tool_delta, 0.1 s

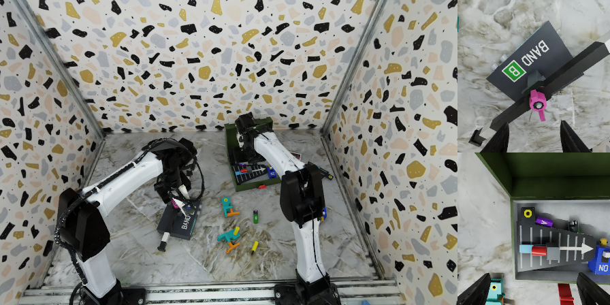R 62 752 582, -12 95 29, 97 5 23, 92. L -184 723 401, -5 100 1, -79 -3 -61, 50. Camera 884, 0 77 64, 100 0 0

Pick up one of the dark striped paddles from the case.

R487514517494491499501 L500500500500500500501
